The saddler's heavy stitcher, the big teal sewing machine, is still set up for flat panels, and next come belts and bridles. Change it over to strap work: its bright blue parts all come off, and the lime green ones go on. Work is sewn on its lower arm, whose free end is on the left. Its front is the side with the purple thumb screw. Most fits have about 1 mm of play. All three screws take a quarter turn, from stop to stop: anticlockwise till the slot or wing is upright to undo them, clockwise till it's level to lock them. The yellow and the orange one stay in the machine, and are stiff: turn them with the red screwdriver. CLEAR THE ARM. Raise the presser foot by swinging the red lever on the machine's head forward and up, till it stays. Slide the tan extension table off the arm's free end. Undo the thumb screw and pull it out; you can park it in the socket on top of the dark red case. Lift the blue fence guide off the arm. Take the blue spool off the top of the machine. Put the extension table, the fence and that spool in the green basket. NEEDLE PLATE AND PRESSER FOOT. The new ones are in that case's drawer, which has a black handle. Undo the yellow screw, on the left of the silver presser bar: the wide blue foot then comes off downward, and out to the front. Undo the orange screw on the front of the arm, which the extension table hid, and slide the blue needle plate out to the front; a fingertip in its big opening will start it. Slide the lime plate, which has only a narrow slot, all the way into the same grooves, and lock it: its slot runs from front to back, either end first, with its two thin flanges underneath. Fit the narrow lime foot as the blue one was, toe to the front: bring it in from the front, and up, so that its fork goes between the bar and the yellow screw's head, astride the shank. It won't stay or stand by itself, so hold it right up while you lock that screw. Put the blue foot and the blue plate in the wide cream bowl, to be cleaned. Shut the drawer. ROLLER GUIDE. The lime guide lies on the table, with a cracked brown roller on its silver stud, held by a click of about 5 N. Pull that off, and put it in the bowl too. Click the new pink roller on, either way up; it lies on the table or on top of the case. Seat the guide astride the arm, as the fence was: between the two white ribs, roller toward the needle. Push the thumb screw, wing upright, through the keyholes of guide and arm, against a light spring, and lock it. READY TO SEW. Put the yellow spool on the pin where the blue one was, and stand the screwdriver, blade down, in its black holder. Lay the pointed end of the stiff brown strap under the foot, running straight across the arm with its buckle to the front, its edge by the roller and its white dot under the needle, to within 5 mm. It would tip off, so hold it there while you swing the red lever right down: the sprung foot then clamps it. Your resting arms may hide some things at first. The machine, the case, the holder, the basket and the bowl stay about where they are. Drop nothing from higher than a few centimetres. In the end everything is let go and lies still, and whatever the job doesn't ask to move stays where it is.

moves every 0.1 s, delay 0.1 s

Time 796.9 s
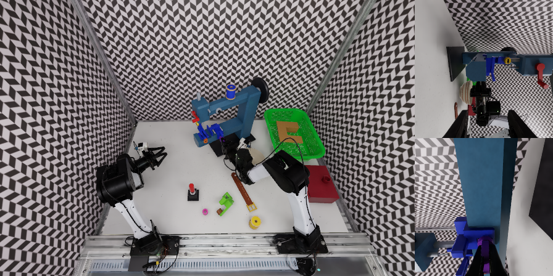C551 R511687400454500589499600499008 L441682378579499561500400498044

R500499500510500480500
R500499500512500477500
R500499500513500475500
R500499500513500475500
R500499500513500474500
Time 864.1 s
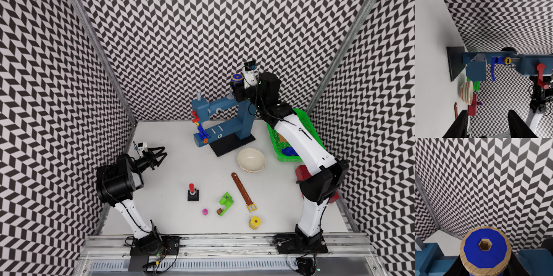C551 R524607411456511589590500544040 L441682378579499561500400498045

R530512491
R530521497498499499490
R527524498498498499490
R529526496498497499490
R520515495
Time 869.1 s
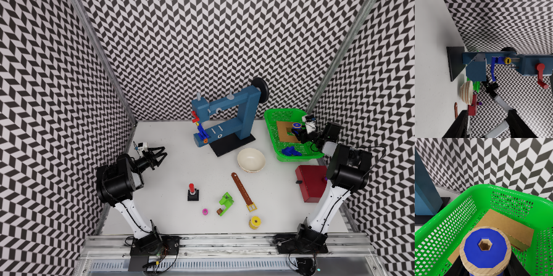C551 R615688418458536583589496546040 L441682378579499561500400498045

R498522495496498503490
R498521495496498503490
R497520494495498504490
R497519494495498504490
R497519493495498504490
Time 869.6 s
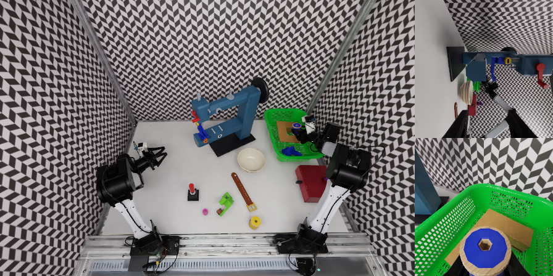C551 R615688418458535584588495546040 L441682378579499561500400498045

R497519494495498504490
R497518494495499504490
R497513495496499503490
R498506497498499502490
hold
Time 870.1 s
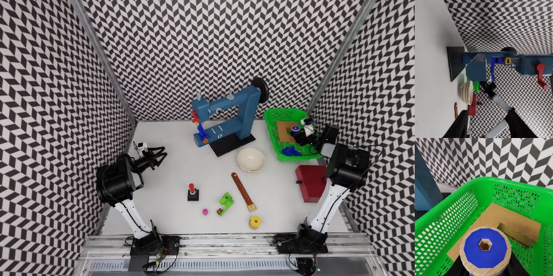C551 R614693417456537582588499548040 L441682378579499561500400498045

hold
hold
R500504500
R500507500
R500509500
R500510501
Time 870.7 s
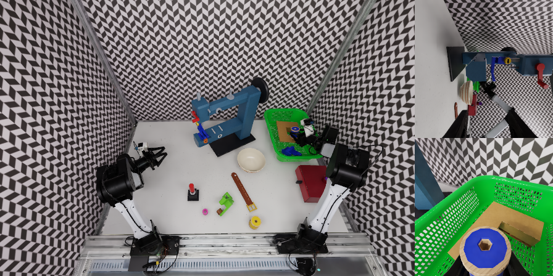C551 R614695416455538581588501548040 L441682378579499561500400498045

R500509501
R500507502501501499490
R500505502
R500501502
R500499503
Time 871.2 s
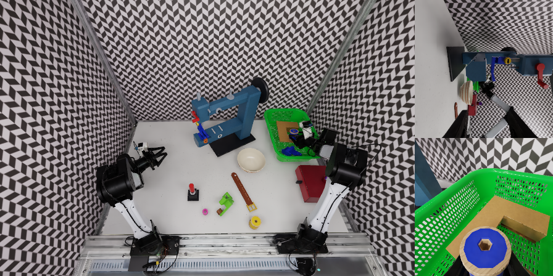C551 R614698416455539580588502548040 L441682378579499561500400498045

R500499503
R500499503
R500499502
R501499502
hold
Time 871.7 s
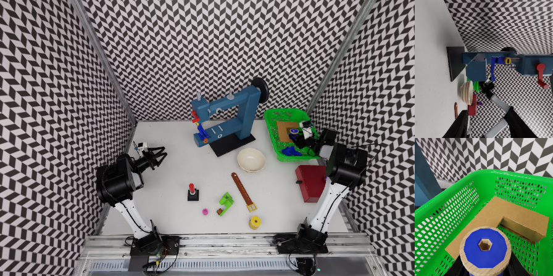C551 R614698416455538581588501548040 L441682378579499561500400498045

hold
hold
hold
hold
hold
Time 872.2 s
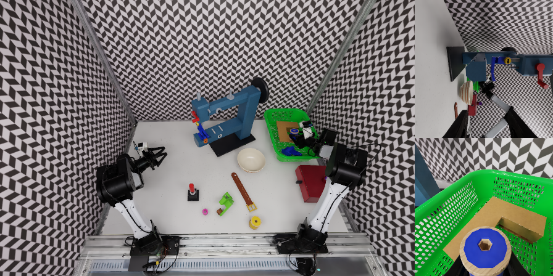C551 R615698416456538582588500547040 L441682378579499561500400498045

hold
R500500500500499500527
R500500500500499500527
R499500500500499500524
hold
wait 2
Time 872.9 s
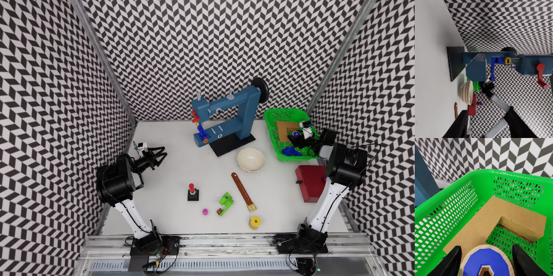C551 R615698416456538582588500547065 L441682378579499561500400498045

R504489490 L506501498500501502500
R508480479 L511502496499501505500
R508478479 L511502496499501505500
R493471478 L518502493499501508500
R475466481503499499500 L522508491497501511500
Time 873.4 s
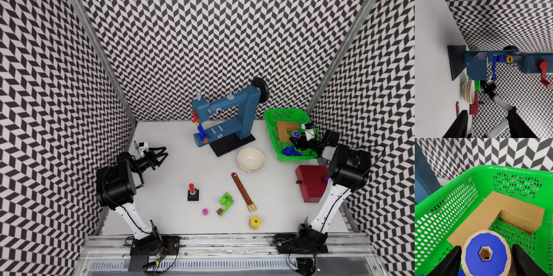C551 R618697412457539581589503546065 L443681378580503560505400498045

R469471483503498499500 L521510490496501510500
R463473488504499499500 L521512487495502512500
R463476491504500499500 L519516485493502514500
R460478489504502500500 L521517483492502516500
R472478494504502499500 L515511487494502513500
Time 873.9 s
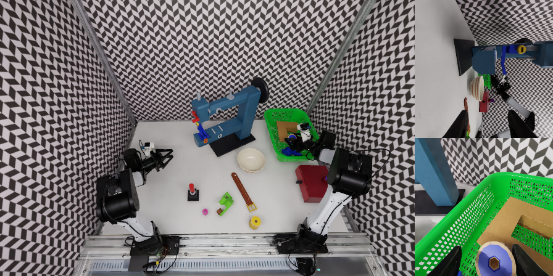C551 R602692405453539579586504550065 L452684373580517558520402502045

R473476495505503499500 L512508488495502513500
R472475495506504499500 L510507489494503514500
R465476490505505500500 L513505487494504516500
R473477494506504499500 L511502489496504513500
R473475495506504499500 L509502488495504513500
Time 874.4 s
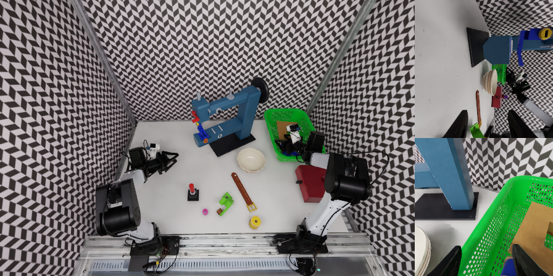C551 R588690402452539579586504551065 L456686370578532554534406507045

R474476495506505500500 L509503487494504514500
R467477491506505500500 L510500486494504516500
R473478494506504500500 L508498488496504513500
R474476495506504501500 L507499487496504513500
R475476495506505501500 L507501486494504514500
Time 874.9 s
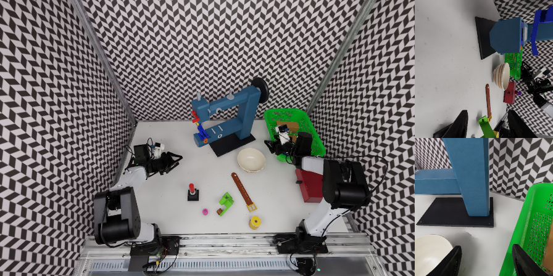C551 R573686399451537579586503552065 L460687366573548548550414511045

R469476491506506501500 L509499484494505515500
R474478493506505501500 L506497488496504512500
R475477493507505501484 L505497487496504513500
R476477493507506502484 L505499485495504514500
R470477490507506502491 L508497483494505515500
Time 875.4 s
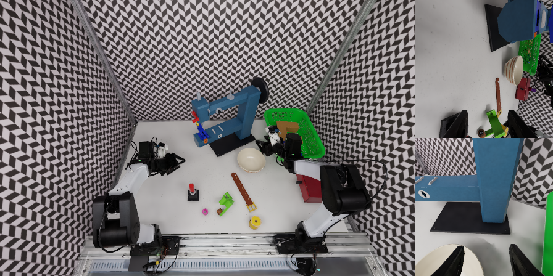C551 R561684396452536580586502551054 L463687362568561541562422513045

R475476492507504502500 L504496486496504512500
R477475493507505502500 L503497485496504512513
R476476493507506503500 L503498483495504514513
R470476490507506503500 L506497481494506515508
R476477491506505503500 L503495486496504512500
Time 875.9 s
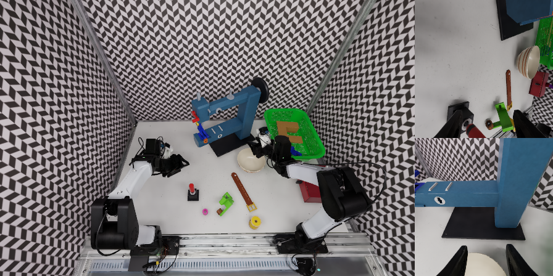C551 R545681391452534581586501551050 L466688356559574532575435513057

R478476492506506503500 L501495485496504513500
R478475492507507503500 L501496483495504514500
R472474491507507504500 L503495481495505516500
R477474492507505504500 L501494485496504512500
R479471495508506505500 L499496484496503513500
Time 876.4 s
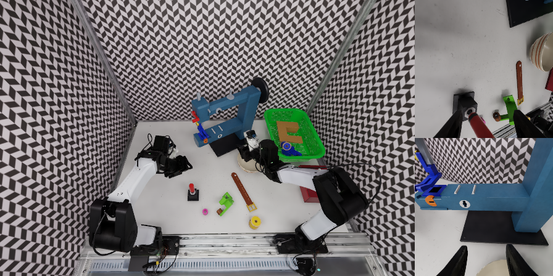C551 R530680385450534580585501553050 L469687352549584524585448510057

R477469496508507505500 L499496483495503514500
R469466495509507506500 L501495481494505516500
R474468497508505506500 L500494485495503512500
R476472498507506505500 L498497485494502513500
R476477498506507505500 L498501482492501515500
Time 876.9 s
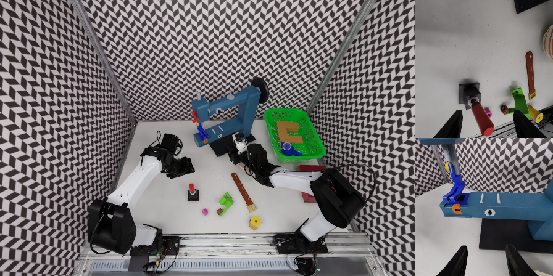C551 R519675381450529582585500552050 L470685348537591519592461506057

R469478496506507505500 L501500480491502517500
R475480496505505505500 L499500484492501513500
R478479497505506505500 L496500485493500513500
R482478498505507505500 L495501485493500513500
R481479498505507505500 L498500484493501513500
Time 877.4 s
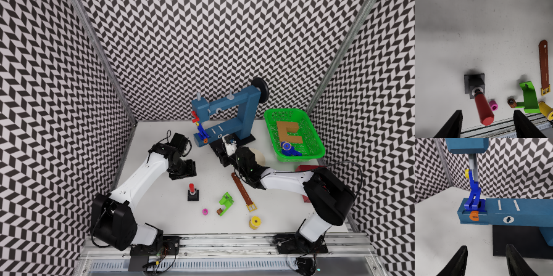C551 R507673378452526584587500550050 L472685343524596512597475502057

R481481495504505505500 L499500486493500511500
R486484498503505504500 L497500487494499510500
R491484500503506504500 L496500489495499509500
R496485502503505504500 L496499488495500510500
R500488502502505503500 L497499488495500510500
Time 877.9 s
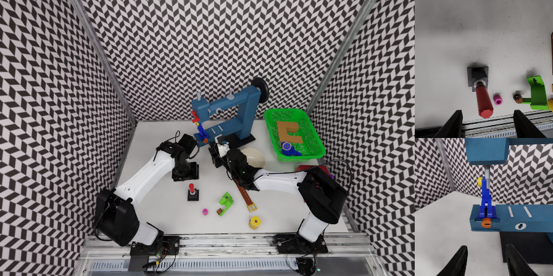C551 R499671375452524584587500550050 L473685340516598507599483500057

R503490503502504503500 L498499487495501511500
R503489503502504503500 L498499486494501512500
R502489503502503503500 L497498486494501512500
R502489503502503503500 L496498487495500511500
R501490502502503503500 L494499490496499509500
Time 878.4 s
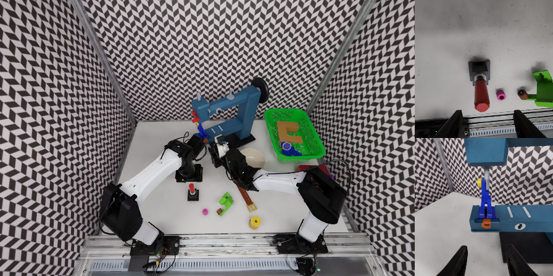C551 R500670376454523586588500548050 L476685337507600504600493496057

R501491501502502502500 L492499492497498507500
R500493500 L493498494497498505500
R500494500 L494498495498498505500
R499495500 L494498495498498504500
R499495500 L496499496498499503500
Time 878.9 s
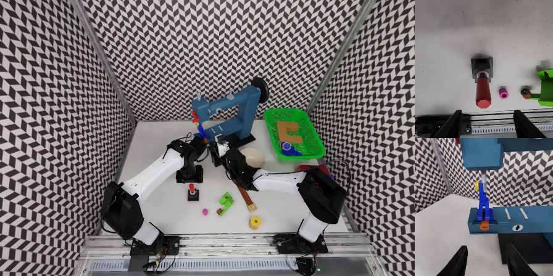C551 R500669376455522587589500546050 L475685336503600502600497497057

R499496500 L497500496498499502500
R500497500 L498500498
hold
hold
hold
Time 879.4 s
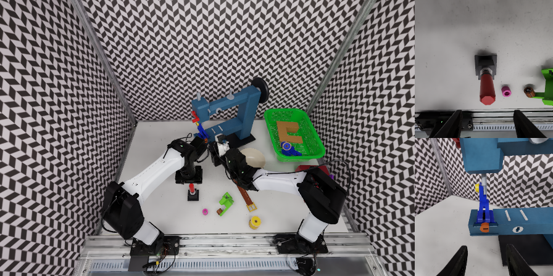C551 R500668376455521587589501546050 L474685335501600500600499498057

hold
L501508500
L501515500499499500500
L500523500
L500529499
L501523500
L501520501
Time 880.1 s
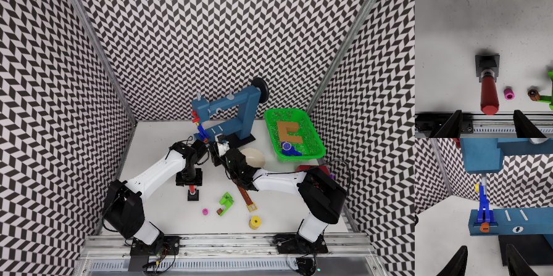C551 R500668376455521587589501546050 L473691334499600498600501498057

L502518502
L501520500
L501515500
L501514501
L500513501
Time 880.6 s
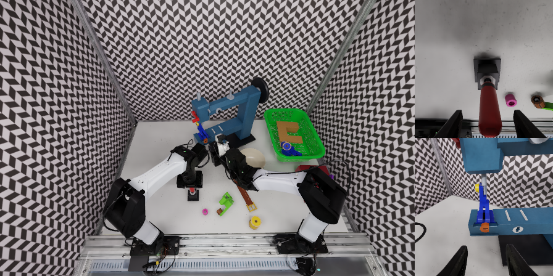C551 R500668376455521587589501546050 L474695335500600499600500498057

L499515499
L499516499
L499516499
L499514499
L499510499
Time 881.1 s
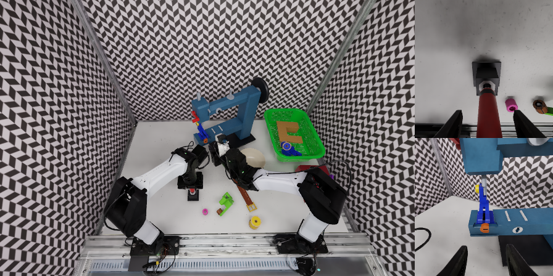C551 R500668376455521587589501546050 L474699335500600499600500498057

L499507499
L499507499
L498506498
L498506498
L498505498
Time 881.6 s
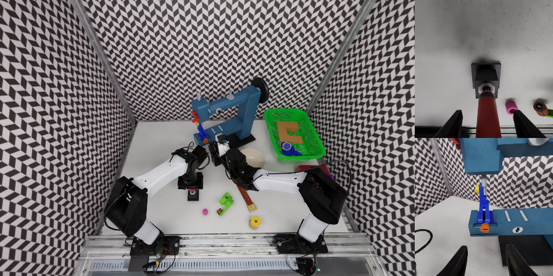C551 R500668376455521587589501546050 L474700335500600499600500498057

L500503499
hold
hold
hold
L500500499500499500460
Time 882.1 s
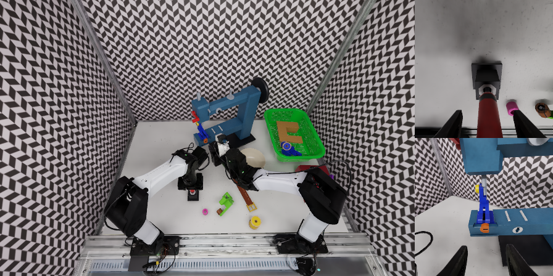C551 R500668376455521587589501546050 L474700334500600500600500498057

L500500499500500500460
L500500499500499500460
L500500500500499500479
L500500500500499500480
L500500500500500500480
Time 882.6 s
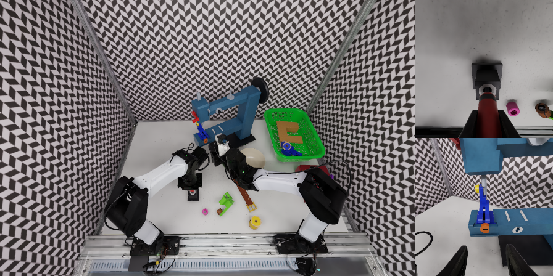C551 R500668376455521587589501546050 L474700334500600499600500499022

L500493500501500499490
L500486501
L501480501502500498490
L502473502503500498490
L502468502503500498490
L501466502503500498490
L500466501503500498490
L499466500503500498490
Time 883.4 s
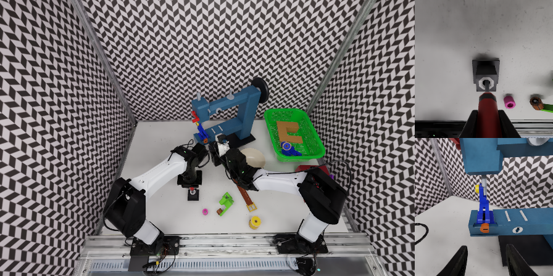C551 R500668376455521587589501546050 L474694335501600500600499499022

L499466500503500498490
L499466499
L499467499
L497467497
L497474497
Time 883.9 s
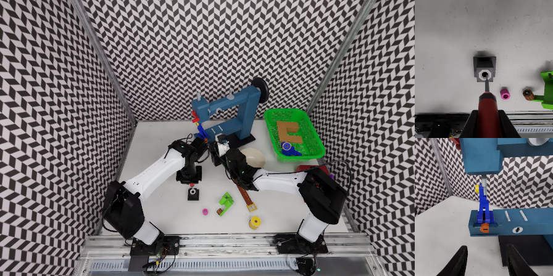C551 R500668376455521587589501546050 L474686336502600501600498499022

L497481497
L498487496
L498488498
L499488499
L499488500
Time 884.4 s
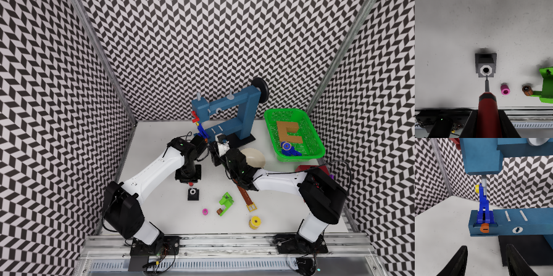C551 R500668376455521587589501546050 L474683335501600500600499499022

L500489500503501499490
L500492500
L500497500
hold
hold
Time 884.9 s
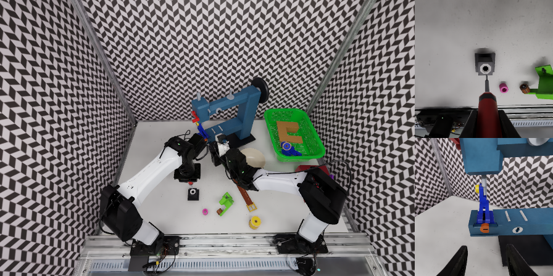C551 R500668376455521587589501546050 L474680335502600502600498499021

hold
R497502507 L496500509506506501490
R495504515 L493499517511511501490
R492504519 L490498523516516501490
R488506523 L489499526519519502490
R487509522 L488499528520520503490
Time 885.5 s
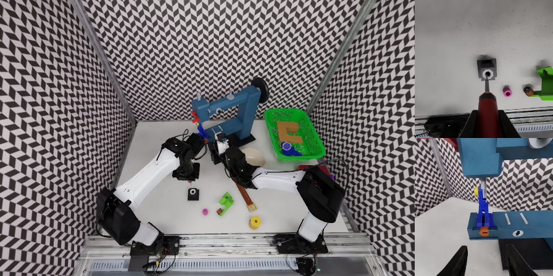C551 R499667380455520587589501545050 L471678338503599513599499487021

R486510520 L490499531520520504490
R490508514 L491498533521521504490
R493507509 L492498534521521504490
R495506505 L492497534522521504490
R495506505 L494496535523521504490
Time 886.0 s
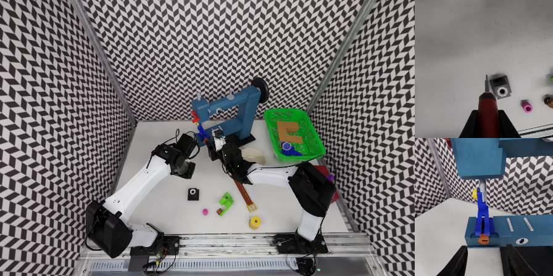C551 R497668384455520587589501546050 L467677347504594534593508465021

R496506505 L495495535523522504490
R496506505 L496493536523522504490
R496506504 L497491536524522503490
R498504503 L499490536524522503490
R499501502 L501489534525523502490
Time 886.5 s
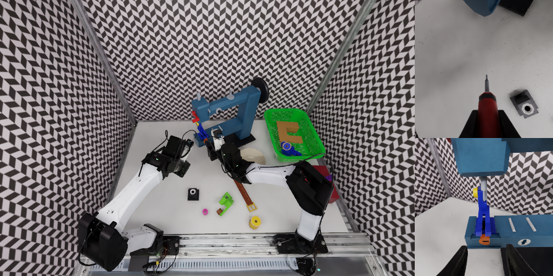C551 R496670385455521587589501546050 L462677355508586551583522450021

L503487534525524502490
L504485533526524502490
L505483533526524502490
L505482532527524502490
L505481531527524502490
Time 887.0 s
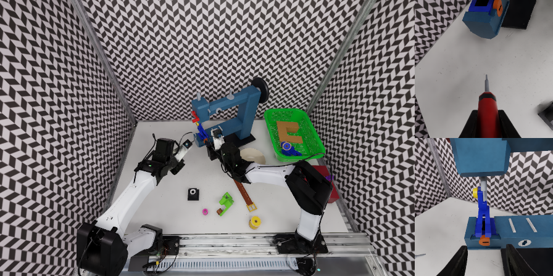C551 R495670385455521587589501546050 L459676364518573566569538438021

L505480530528524502490
L506479529529524503490
L506479527529525503490
L506480526529525503490
L506483525528525504490
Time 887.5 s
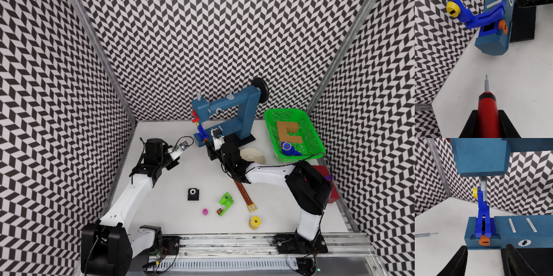C551 R495670385455521587589501546050 L457672373533555577551558437021

L506485523528525504490
L506485521528525504490
L505484519529525504490
L505483517529525505490
L505483514529525505490
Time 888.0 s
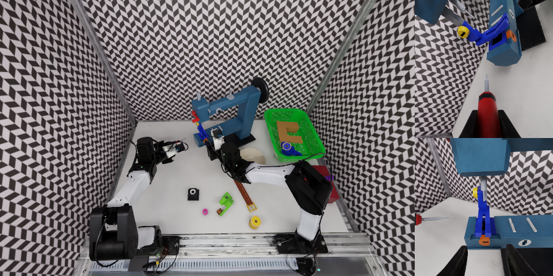C551 R495670385455521587589501546050 L455671382549538578533575443021

L505483512529525505490
L504483511530524505490
L503481510530524505490
L502477510531524505490
L501474509532524506490
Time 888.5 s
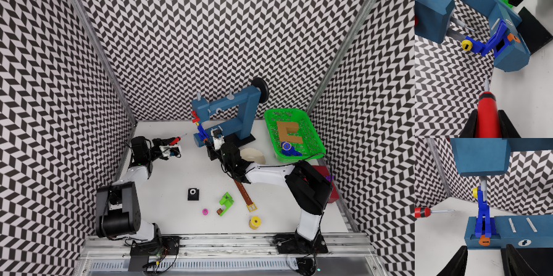C551 R495670385455521587589501546050 L454671387566522572518588457021

L501474508532524506490
L501479505531523506490
L500483504530523507490
L500488502528522507490
L500490501526521507490
